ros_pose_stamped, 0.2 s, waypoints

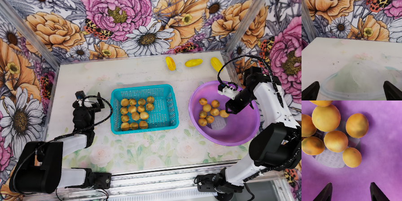R 340 -384 112, -1 0 -100, 65 -76 -1, 56. L 392 339 116, 95 22 -23, 23 -97 1, 93. Camera 45 4 822, 42 2 -91, 2 -100 -1
right_pose: {position: {x: 0.3397, y: -0.3838, z: 0.1115}, orientation: {x: -0.939, y: -0.344, z: 0.003, w: 0.004}}
right_gripper: {position: 0.0558}
left_pose: {position: {x: 0.3924, y: 0.3394, z: 0.1161}, orientation: {x: -0.779, y: -0.095, z: -0.616, w: 0.067}}
left_gripper: {position: 0.0930}

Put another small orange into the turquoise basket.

right_pose: {position: {x: 0.3402, y: -0.3849, z: 0.0429}, orientation: {x: -0.939, y: -0.343, z: 0.005, w: 0.000}}
right_gripper: {position: 0.0564}
left_pose: {position: {x: 0.3923, y: 0.3396, z: 0.1162}, orientation: {x: -0.779, y: -0.095, z: -0.616, w: 0.068}}
